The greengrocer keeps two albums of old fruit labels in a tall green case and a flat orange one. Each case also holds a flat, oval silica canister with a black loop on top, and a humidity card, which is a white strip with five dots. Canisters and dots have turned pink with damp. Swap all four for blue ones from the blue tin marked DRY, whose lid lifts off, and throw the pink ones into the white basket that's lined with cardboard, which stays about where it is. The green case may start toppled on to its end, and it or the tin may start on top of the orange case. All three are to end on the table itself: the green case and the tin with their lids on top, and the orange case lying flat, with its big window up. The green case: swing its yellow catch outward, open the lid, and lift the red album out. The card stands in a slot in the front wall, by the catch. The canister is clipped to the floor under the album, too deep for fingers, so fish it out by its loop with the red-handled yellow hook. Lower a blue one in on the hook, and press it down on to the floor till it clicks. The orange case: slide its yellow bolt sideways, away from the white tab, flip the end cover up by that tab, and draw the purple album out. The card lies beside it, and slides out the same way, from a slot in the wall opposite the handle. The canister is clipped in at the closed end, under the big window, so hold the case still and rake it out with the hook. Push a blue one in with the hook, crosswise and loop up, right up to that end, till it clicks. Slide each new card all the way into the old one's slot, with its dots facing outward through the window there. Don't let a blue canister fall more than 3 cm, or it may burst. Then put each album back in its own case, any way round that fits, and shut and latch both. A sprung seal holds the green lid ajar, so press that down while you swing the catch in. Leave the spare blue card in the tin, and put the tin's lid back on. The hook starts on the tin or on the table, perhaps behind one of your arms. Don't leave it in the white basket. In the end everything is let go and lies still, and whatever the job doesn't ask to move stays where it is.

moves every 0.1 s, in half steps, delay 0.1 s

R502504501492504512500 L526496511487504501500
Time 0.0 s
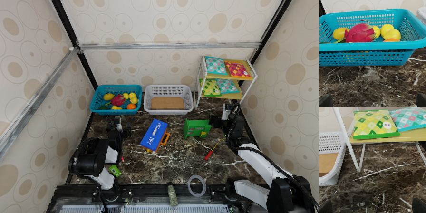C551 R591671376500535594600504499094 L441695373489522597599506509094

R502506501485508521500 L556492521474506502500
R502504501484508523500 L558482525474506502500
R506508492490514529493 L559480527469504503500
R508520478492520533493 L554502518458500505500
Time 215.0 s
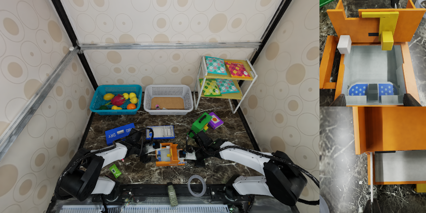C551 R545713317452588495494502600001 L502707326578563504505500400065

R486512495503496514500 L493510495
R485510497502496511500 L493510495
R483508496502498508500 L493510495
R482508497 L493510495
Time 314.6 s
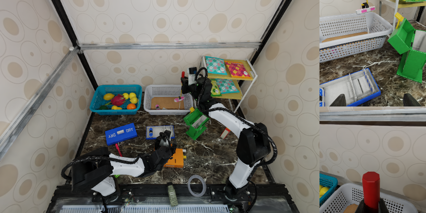C551 R536636416461506592592499539015 L519682344534525591594500465065

R470534550507518505490
R472534554507520505490
R464532565510522507490
R469530549508516506490
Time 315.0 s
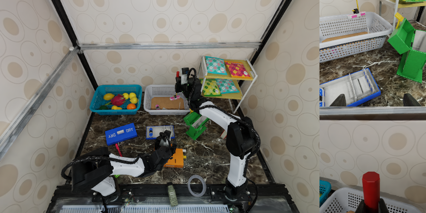C551 R530642424468506595595498532015 L519682344534525591594500465065

R469542544507516505490
R471544548507520505490
R462544559510522507490
R470540543508518506490
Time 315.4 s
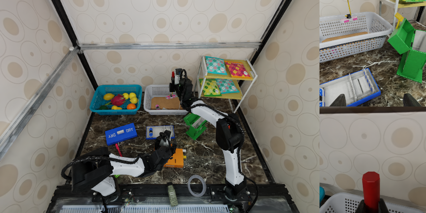C551 R524648431474504597597497526015 L519682344534525591594500465065

R473552539505520503490
R475554543505524503490
R468556553508528506490
R477556537505522503490
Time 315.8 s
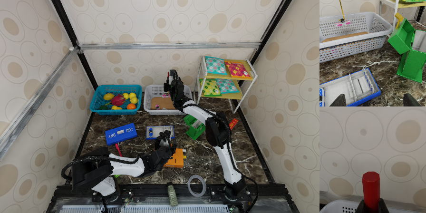C551 R518653438482501598598498518015 L519682344534525591594500465065

R485582526500522500490
R492592519500524500490
R499570516503522502490
R500578510503516502490
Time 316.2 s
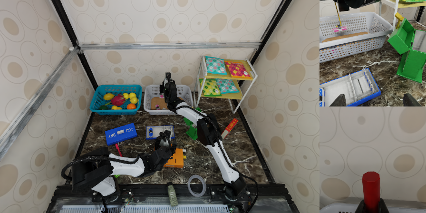C551 R514663443491501600600497509015 L519682344534525591594500465065

R503582502503510502490
R506568502505506503490
R504568501503506502490
R504564501
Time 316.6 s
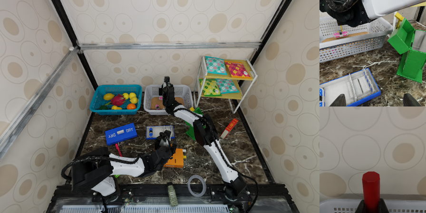C551 R514669443495499600600498505015 L519682344534525591594500465065

R503558499
R503552499
R503548499
R501548498
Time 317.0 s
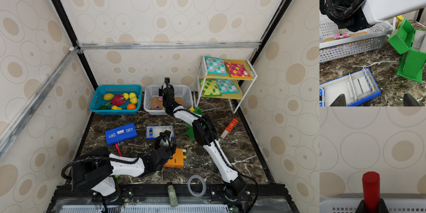C551 R514671443496498600600499504015 L519682344534525591594500465065

R501550498
R514548500
R527536499
R539514500
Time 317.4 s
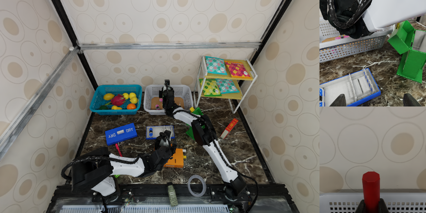C551 R515676443497499600600498503015 L519682344534525591594500465065

R543500501
R551500504495500497490
R560500508493500495490
R549500510492502494490
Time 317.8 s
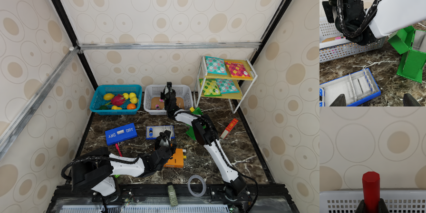C551 R518677442495495600600501505015 L519682344534525591594500465065

R536500508492502494490
R505474503490502479490
R478448500491500464490
R464422499491502450490
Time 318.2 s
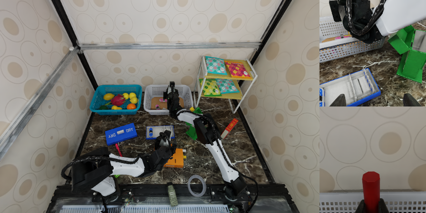C551 R522677443497496600600498503015 L519682344534525591594500465065

R458400498494502445490
R466412493497500462490
R480446494495500475490
R499480497494502484490
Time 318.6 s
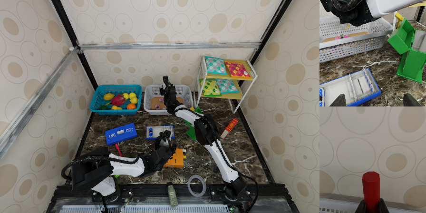C551 R516667443496497600597478504015 L519682344534525591594500465065

R509480501495502489490
R509470501
R509470501
R506464499
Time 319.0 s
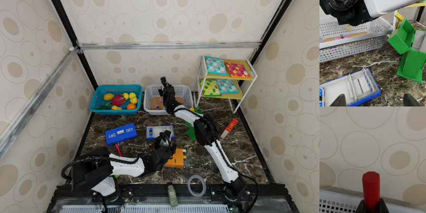C551 R515669443495501600596471505015 L519682344534525591594500465065

R506462499
R506462499504502505490
R506464499504502505490
R506466499505502506490
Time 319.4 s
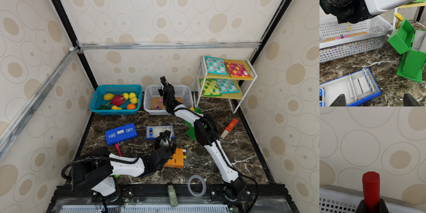C551 R515668443496502600595470505015 L519682344534525591594500465065

R506474499504500505490
R504484498
R503496499
R500506500
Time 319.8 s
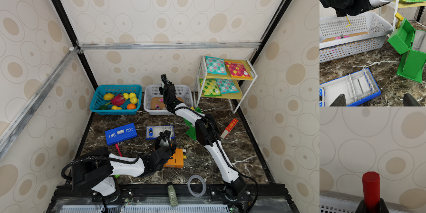C551 R515663443496500600596472504015 L519682344534525591594500465065

R497512501
R497514501
R497514501
R497512501
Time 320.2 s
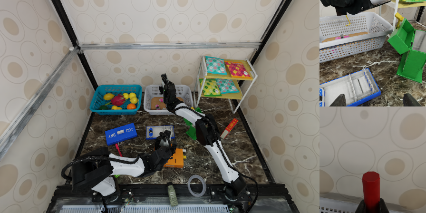C551 R516663443496500600596473504015 L519682344534525591594500465065

R497514501
R497512501
R499512502
R499512502
R499512502
R499512502
R495496479496486499490
R491480457493470500490
R487456435492456502490
R484404428499450509490
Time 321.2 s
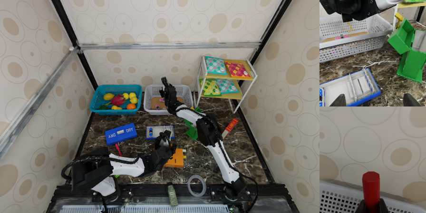C551 R515670439489508599595470513015 L519682344534525591594500465065

R479376425503448514490
R476386422501446513490
R472420417496444509490
R470454416489442505490
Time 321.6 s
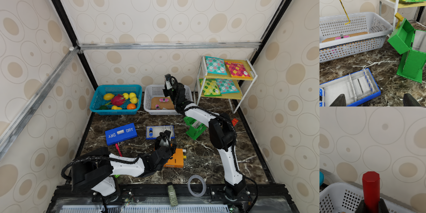C551 R514653428466506594591476534015 L519682344534525591594500465065

R469476415484442501490
R468480412484442501490
R467480407483442503490
R467480404485442504490
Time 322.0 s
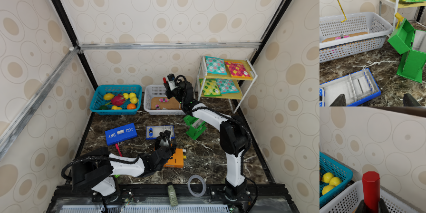C551 R512648416443509581579480558015 L519682344534525591594500465065

R465486403485442504490
R463496402487442505490
R461512402485442504490
R457524404487442505490
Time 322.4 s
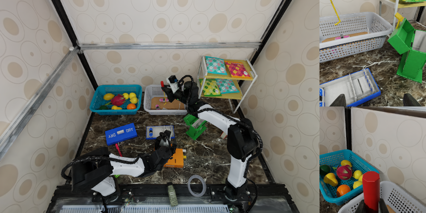C551 R507645403423510563562487578015 L519682344534525591594500465065

R452532408488444506490
R449534411492444509490
R461516434496458509490
R459524443498460510490
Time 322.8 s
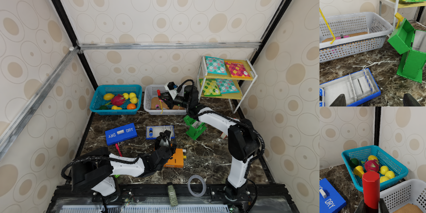C551 R502651391410512542541494591015 L519682344534525591594500465065

R449542443496458509490
R451554451495462507490
R447578456492460504490
R453582465492462504490
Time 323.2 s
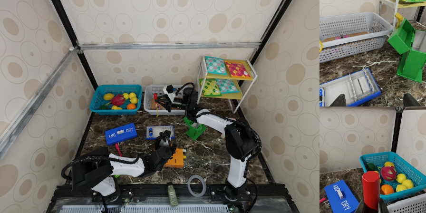C551 R497652385404505526526495597015 L519682344534525591594500465065

R458578469493466503490
R463564472493472503490
R469550474498474503490
R473542479499474504490
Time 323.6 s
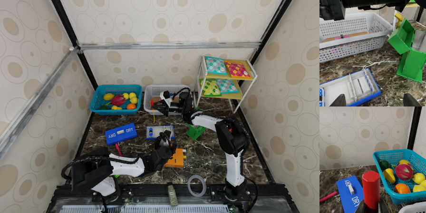C551 R492661381401503512512498599015 L519682344534525591594500465065

R477542484498476503490
R478540490496480502490
R481532492499482502490
R482526495499484502490
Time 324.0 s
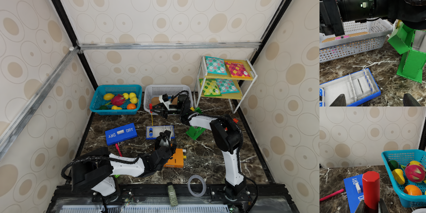C551 R490666379400501503503499600015 L519682344534525591594500465065

R483526496499484502490
R485530497497486501490
R487530498496490499490
R488526499496492499490
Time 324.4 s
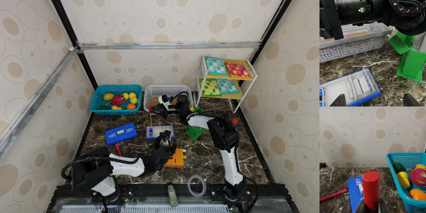C551 R489667378400499497497497600015 L519682344534525591594500465065

R489522502497494498490
R491520503
R492522504495498497490
R492526504495498497490
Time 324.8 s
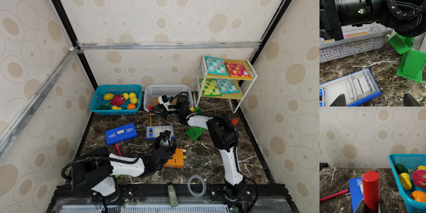C551 R489667378400498495495496600015 L519682344534525591594500465065

R492524504495498497490
R493518503
R496508499
hold
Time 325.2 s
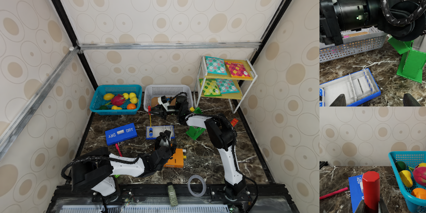C551 R488670379400499495495498600015 L519682344534525591594500465065

hold
R498514499
R498526499496500502490
R498538499
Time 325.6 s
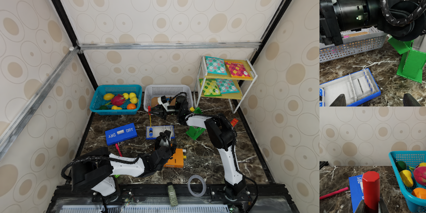C551 R488671379400499494494498600015 L519682344534525591594500465065

R498544499
R499538497
R503528495
R503518495
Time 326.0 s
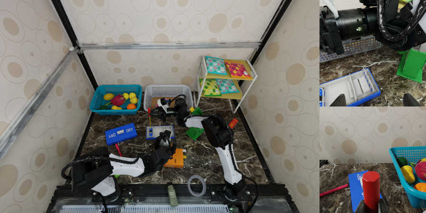C551 R488676379400499494494500600015 L519682344534525591594500465065

R505514493
R505514493
R505516493
R505518493
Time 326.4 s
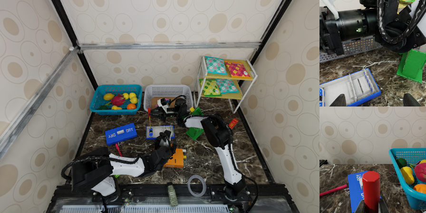C551 R488676379400498494494499600015 L519682344534525591594500465065

R505518493
R504516488
R503510482
R502502477
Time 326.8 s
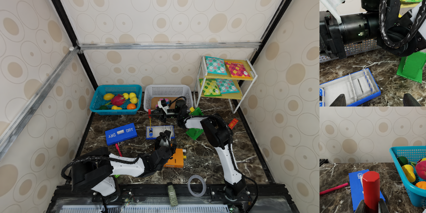C551 R488678378400498494494500600015 L519682344534525591594500465065

R499498473
R500500468
R500502468
R502498480
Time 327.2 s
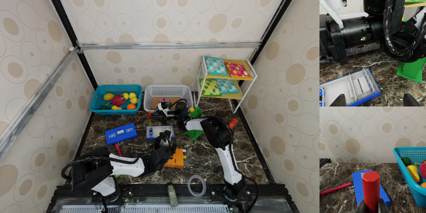C551 R488678374400497493493498600015 L519682344534525591594500465065

R500498486
R498498489495500497490
R498498492495500497490
R498484489495500497490
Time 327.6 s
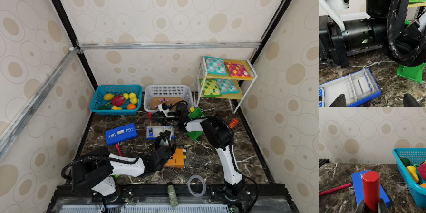C551 R489678373400496495495497600015 L519682344534525591594500465065

R498468489493500495490
R500454490495498497490
R501442496
R504442501
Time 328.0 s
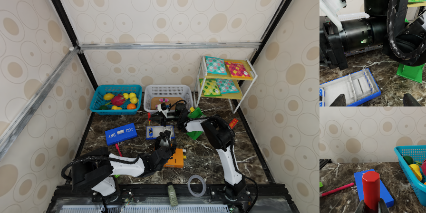C551 R488678372400498494494501600015 L519682344534525591594500465065

R504446501
R503450502506502502490
R503454502508502503490
R503452502509502504490
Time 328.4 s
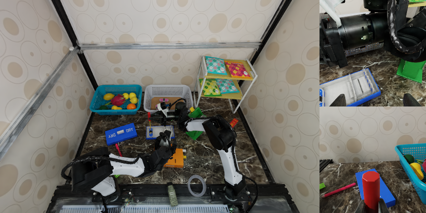C551 R488677372400500494494504600015 L519682344534525591594500465065

R503452502511502505490
R502456504510502507490
R502468504508500506490
R501482506505500503490
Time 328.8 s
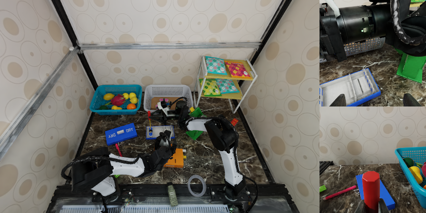C551 R488673371400499494494502600015 L519682344534525591594500465065

R499490504
R499492504
R501496503
hold
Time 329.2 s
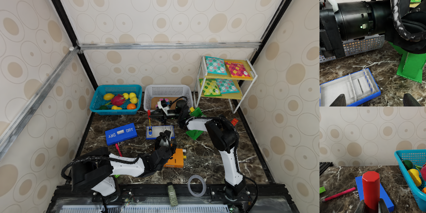C551 R488671372400498494494500600015 L519682344534525591594500465065

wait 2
R502476501500504500490
R504450501498508499490
R528418498496522495490
R552396495493534493490
R579398491490540490490
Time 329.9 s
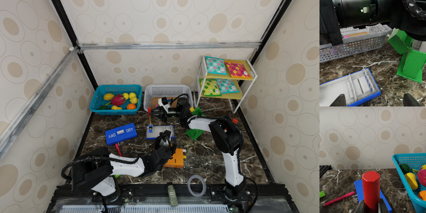C551 R490662371400498498498499600015 L519682344534525591594500465065

R591422492485540487490
R601458505479540485490
R607482511474538482490
R611496511474536482490
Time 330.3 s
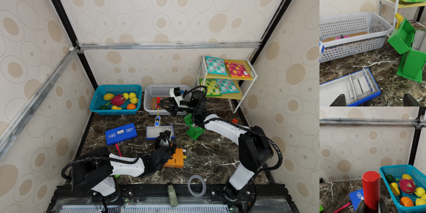C551 R504637368401496516516496599015 L519682344534525591594500465065

R614494508475534483490
R605504507479530485490
R594516509479526488490
R582530511479522488490
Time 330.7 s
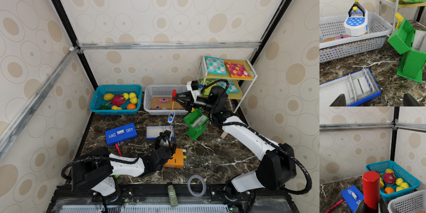C551 R523626368406499533533498594015 L519682344534525591594500465065

R552548512478516490490
R555550511480514491490
R564546513483516493490
R580538514486518493490
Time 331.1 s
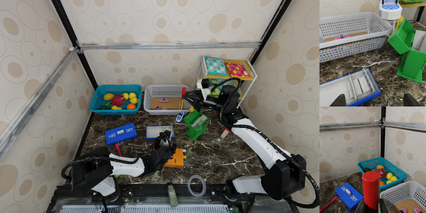C551 R534625369409502542542500591015 L519682344534525591594500465065

R561534510487514494490
R556540507489510495490
R559554509490512498490
R573562514490514498490
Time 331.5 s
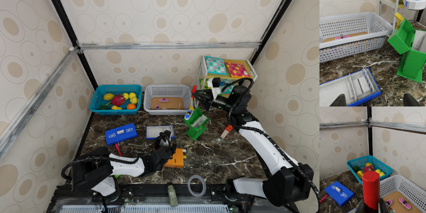C551 R546624371414503552552499586015 L519682344534525591594500465065

R557552515490512498490
R550548515496510499490
R550554515499510502490
R556566517501512503490
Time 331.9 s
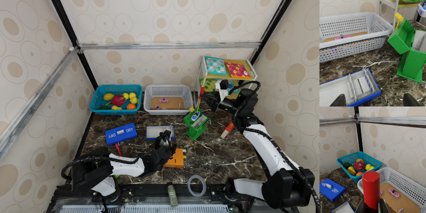C551 R556629374420505559559500580015 L519682344534525591594500465065

R549554517501510503490
R531548514502508504490
R519544511504506505490
R519552511503508507490
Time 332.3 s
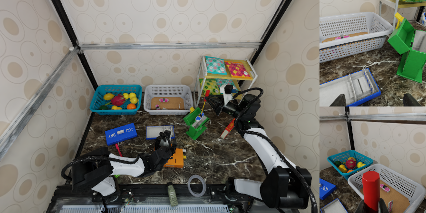C551 R564635376424503565565499576015 L519682344534525591594500465065

R520550514500508507490
R519544515498508506490
R516540516498508506490
R516546516497508505490
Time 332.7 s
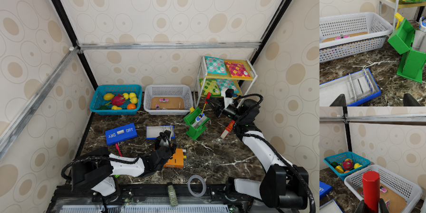C551 R566638376426499567567496574015 L519682344534525591594500465065

R516552519492510504490
R516552519492510504490
R516550519491510506490
R513546516491508506490
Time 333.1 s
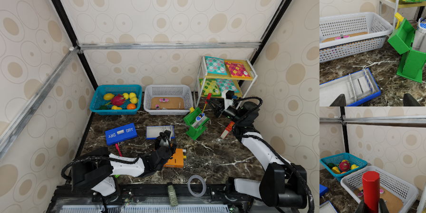C551 R567640376427496569569495572015 L519682344534525591594500465065

R511544515489506505490
R510538514489504505490
R508540513488504504490
R508542513488504504490
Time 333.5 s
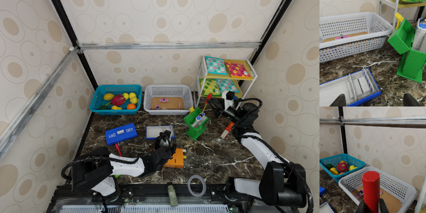C551 R568640377428495570570494571015 L519682344534525591594500465065

R506542512486504503490
R506538512488502504490
R505522506492502502490
R503510502
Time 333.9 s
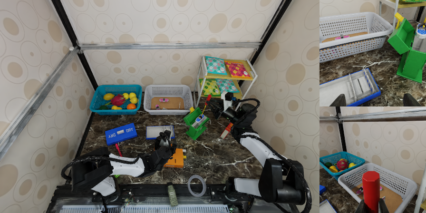C551 R569645378429498571571499571015 L519682344534525591594500465065

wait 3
R501506496
R503512492
R503510492
R502500494
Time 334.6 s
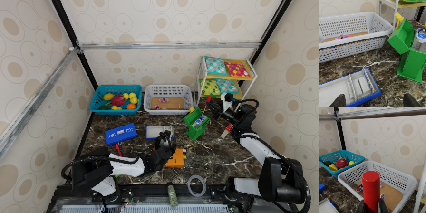C551 R570648378430499571571501570015 L519682344534525591594500465065

R498504496
R498518496
R499532497
R499542502501500498490
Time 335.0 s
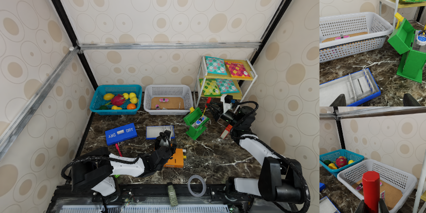C551 R570650377430499572572500570015 L519682344534525591594500465065

R499544502
R499542502502500497490
R499548502
R498556503505498496490
